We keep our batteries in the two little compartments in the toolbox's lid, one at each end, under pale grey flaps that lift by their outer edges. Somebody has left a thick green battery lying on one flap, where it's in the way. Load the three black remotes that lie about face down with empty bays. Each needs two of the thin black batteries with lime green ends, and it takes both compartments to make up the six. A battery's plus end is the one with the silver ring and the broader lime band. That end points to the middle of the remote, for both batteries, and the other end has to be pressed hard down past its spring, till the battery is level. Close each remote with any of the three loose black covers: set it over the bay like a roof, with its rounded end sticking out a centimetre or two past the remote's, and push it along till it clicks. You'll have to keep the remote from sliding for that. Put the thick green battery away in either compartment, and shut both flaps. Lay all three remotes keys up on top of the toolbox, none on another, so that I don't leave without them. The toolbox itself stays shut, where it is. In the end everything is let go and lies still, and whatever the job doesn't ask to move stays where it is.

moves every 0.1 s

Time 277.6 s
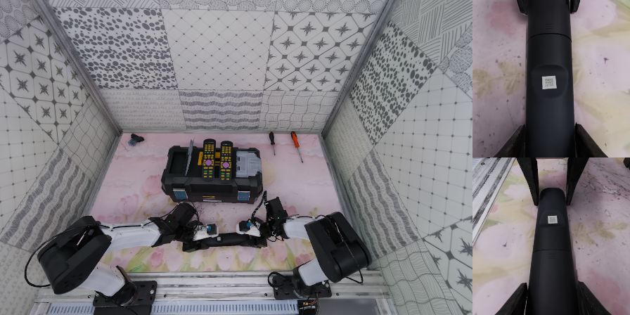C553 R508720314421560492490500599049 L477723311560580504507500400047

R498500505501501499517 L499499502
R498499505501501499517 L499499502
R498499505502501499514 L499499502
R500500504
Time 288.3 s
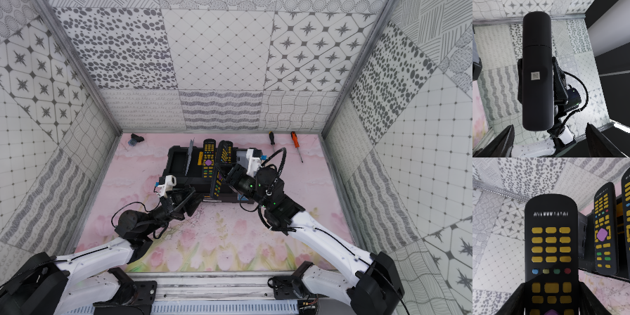C553 R491646349424513563532593519049 L474647326584470544479405475070

R525501510496501477490 L486515509496499527500
R517511514495499473490 L494523523492499532500
R512525517492498471490 L497523529491499534500
R510536519490499469490 L498523531490499535500
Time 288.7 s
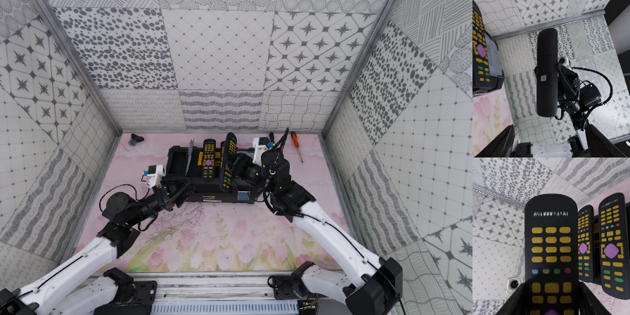C553 R497644355430531565552584517049 L470645333586491549504403476070

R511539519489499468490 L497523530491499534500
R515534518490500469490 L495524529490499534476
R520529519492500469490 L492525528490499534476
R524527518492501469490 L487524527491499534487
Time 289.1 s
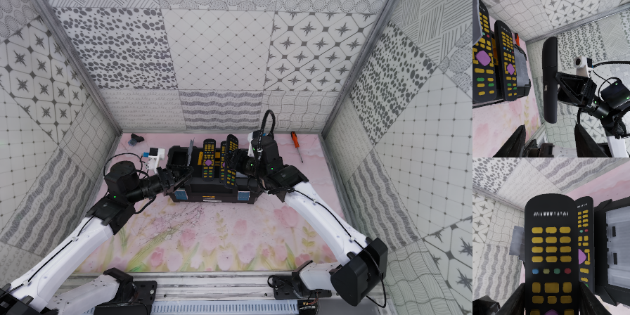C553 R500652361442554561574567510049 L468644344583519552533407482047

R525527518492501469490 L483522526492498533500
R525526517491501469490 L481522524493497533500
R526524518491501469490 L480522523493497533500
R527522518491502468490 L482520523493497534500
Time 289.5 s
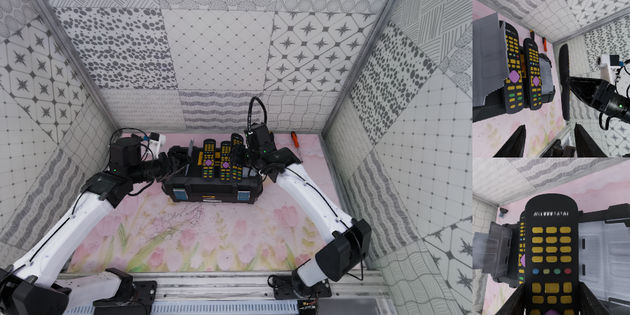C553 R504657369460571558589545506049 L464644353572544553558420487047

R529521517491502468490 L483518524493497534500
R527525514490501468490 L485517525493497534500
R525530511490501468490 L485517524493497534500
R522537506490501470490 L488517522493497533500
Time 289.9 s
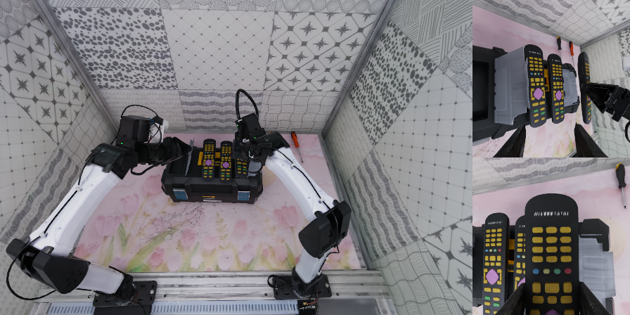C553 R509661376481582554598520503049 L461643364554563555579439492047

R519539501491501474490 L488518519493497531500
R515532498493501479490 L488519513493498526500
R510523497496500486490 L488521510493498524500
R507518498497500491490 L489521509493498522500
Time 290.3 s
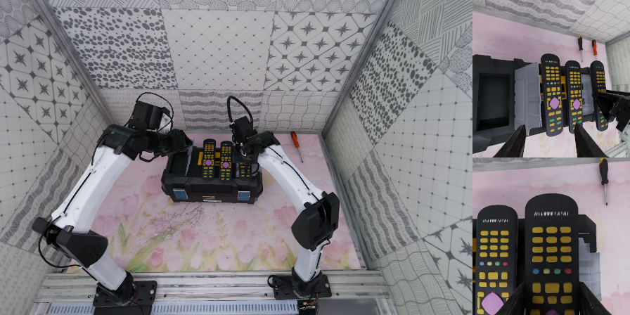C553 R513669376495586550600505502049 L459644370538575554590457496047

R506517498497500493490 L492519509494498521500
R505517498497501494490 L493518508494499518500
R504517499498501495490 L494519505494499517500
R504518499498501496490 L494520504495499515500
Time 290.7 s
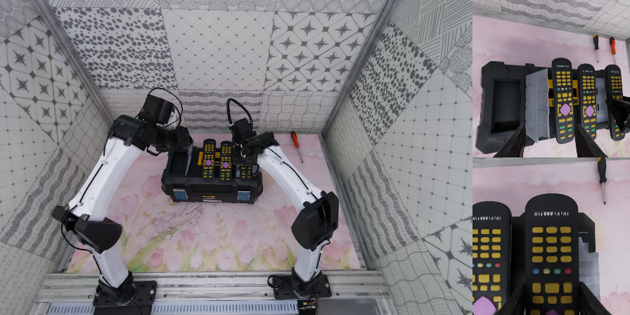C553 R513671376497587550600503502049 L459646373526580553595470498047

R504518498498500496490 L495520503495499515500
R503515499498500496490 L496520503495499514500
R503511499499500497490 L496517504496499511500
R503508499499501497490 L496516501496500509500
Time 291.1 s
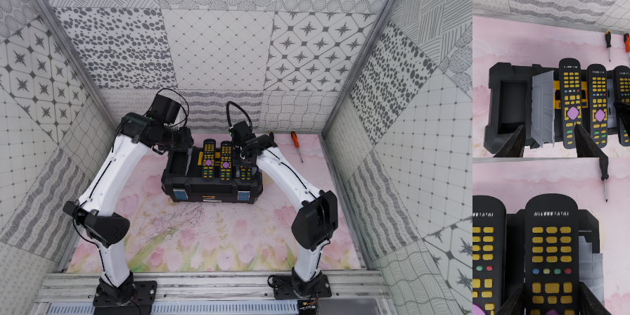C553 R513674376497587549600502502049 L458648374519583552598478500047

R504508498499501497490 L496514500496500507500
R504506498499501497490 L498512500497501505500
R504506498499501497490 L499511500497501505500
R504506497499500496490 L500511500497501504500
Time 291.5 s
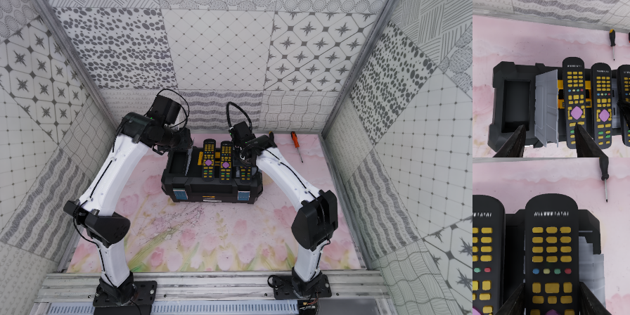C553 R514675376498587549600502502049 L458649374516584552598481500047

R504505497499500497490 L500511500497501504500
R503504497498500497490 L500507500498500503500
R503504497 L499502500
R502504496
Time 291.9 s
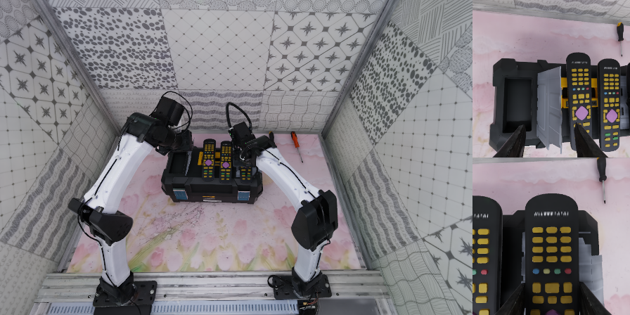C553 R514675377499587550600501501049 L458652374514586549599484500047

R502504496 L500498500
R502504496
R501504497
R501504497
R501503497
R501503498
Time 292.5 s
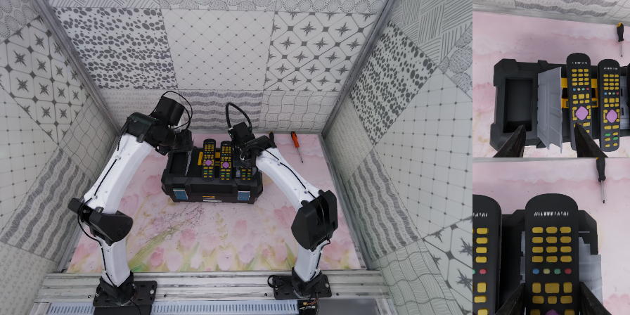C553 R514675377500587550600500501049 L457652374514586549599484500047

R501503498
R500503499
R500503499
R500503499
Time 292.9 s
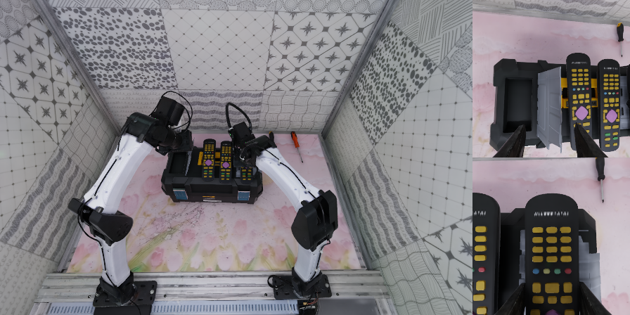C553 R514675376500587549600499501049 L458652374514586549599484500047

R499503500
R499503500
R499502500
R499503500
R499503500
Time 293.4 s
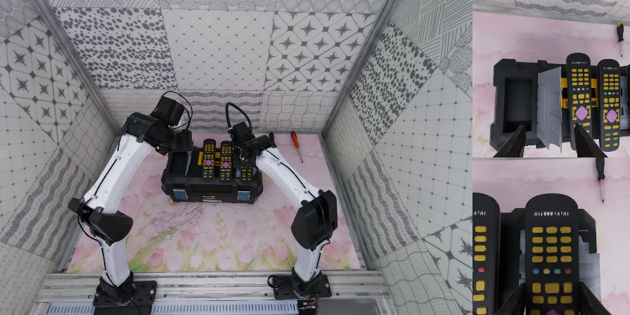C553 R514675376500587549600499501049 L458652374514586549599484500047

R499503500500500501514 L499504504
R499502500500500501512 L499509508500499499500
R499502500500500501509 L500515511
R498496503503500502500 L500518512
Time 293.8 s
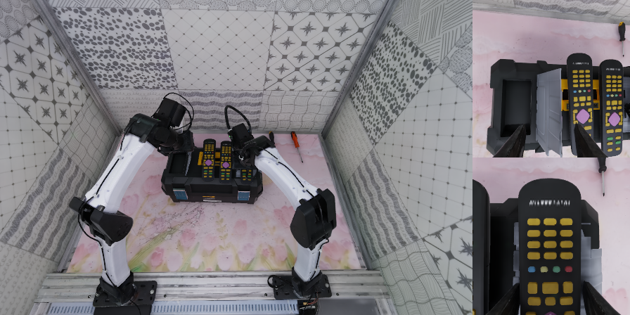C553 R515678375502589545600497502060 L458655376513586549599485500047

R498493505504500502500 L491511510499500492500
R498492505504500502500 L480503507499501486500
R497477504504500502500 L467498505498501480500
R497463503503500502500 L462492502500503477500
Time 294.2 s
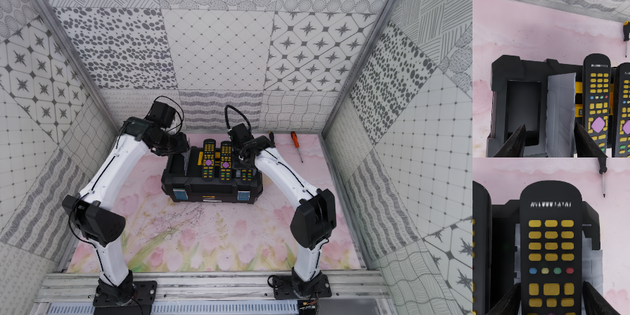C553 R515676375501588547600498502060 L450661378521587544597474505047

R504452500503500502500 L470495500501505477483
R512452496 L479501499501506479483
R519464490 L488503499502508482491
R529472485496500497500 L492505499502508483500
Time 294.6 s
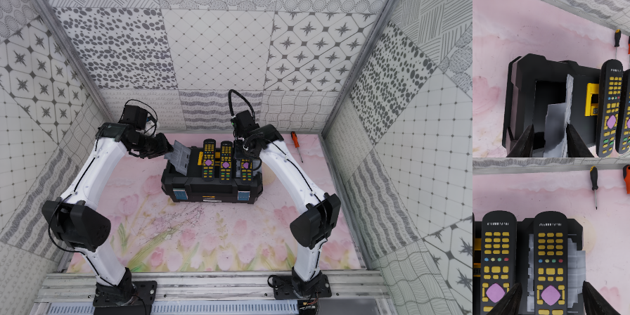C553 R516661376498586550600501502060 L439665378535584542591458507030

R537476482497500498500 L493505499503507483500
R542480478497500498500 L491505499503506483500
R532480481 L493499499504505487500
R531478481 L494505500504506485500
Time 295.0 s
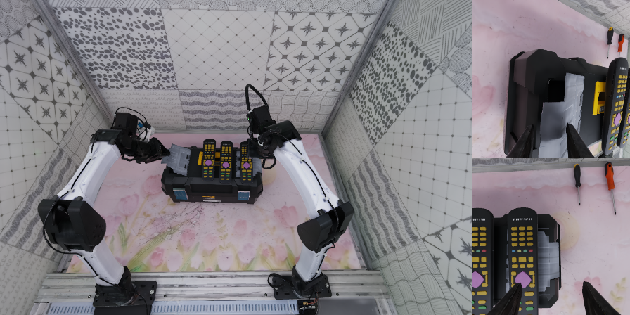C553 R527656372500587548600500500060 L435671378547579539585447507030

R532481481 L493512499504507482500
R524488484 L490523498503507481500
R516491489 L486526499503506481500
R504494493 L492520502505505486500
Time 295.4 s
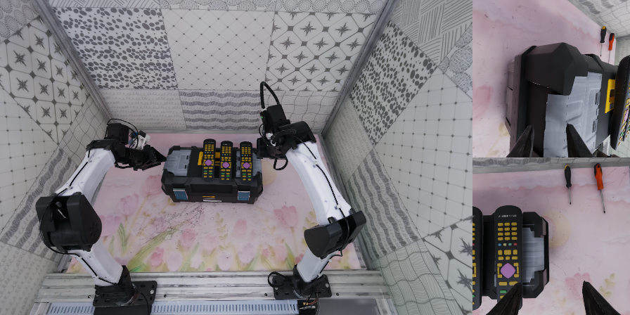C553 R535653369501588548600500499060 L430680377558572538576435506030

R501497494 L497517503505506490500
R501496495 L500509503504505494500
R501495495 L500503502503504495500
R501495496 L495490500502503496500
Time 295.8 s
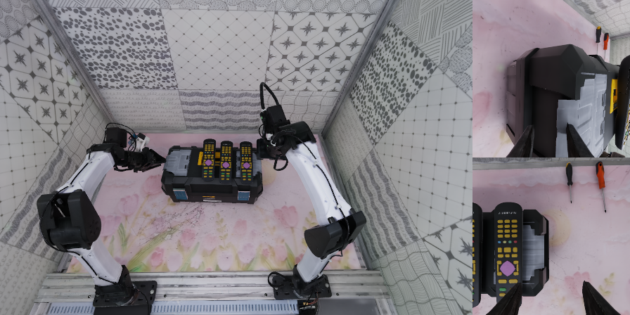C553 R535653369500588547600499501060 L429682378562569538574432502030

R501495497 L490479499501503496500
R501496498 L485467496501502497500
R501498499 L483461492500503496500
R500499500 L489473488498503496500
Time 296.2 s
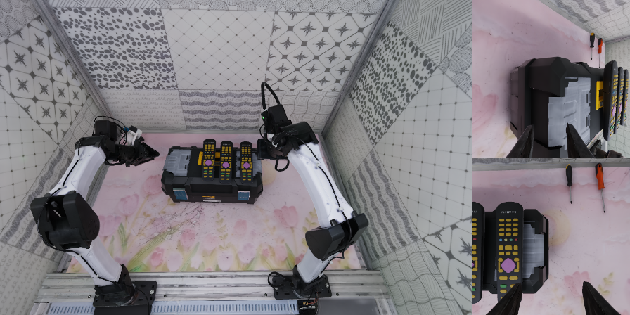C553 R535652368500588548600499501060 L423672379561567542574433500030

L492477484497503496500
L494483482496503496500
L494481483496503496500
L493479485498503496500
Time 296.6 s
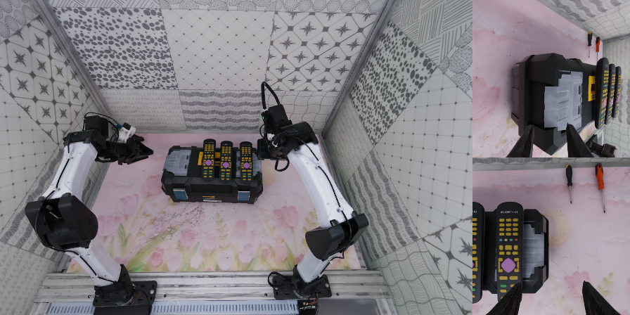C553 R535652368500588548600499501060 L420666376561568540574433501030

L497485488498503496500
L499490489498503496500
L499491490498502496500
L498490491499502496500
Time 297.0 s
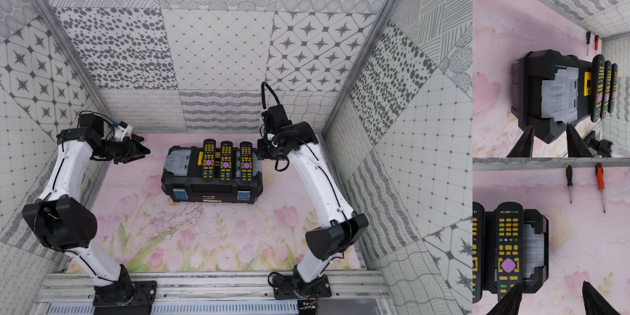C553 R535652368500588548600499501060 L419663374561569539574433501030

L497488492500502495500
L498488492500502495500
L498487492500502496500
L499488493500502496500
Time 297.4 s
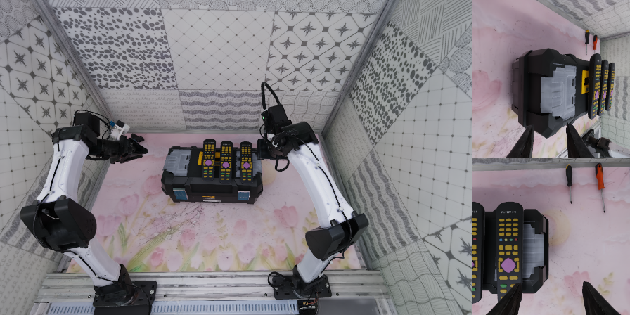C553 R535652368500588548600499501060 L418661372562569539574433501030

L500491494500502496500
L500495495499502496500
L501497496499502496500
L501496497500502496500
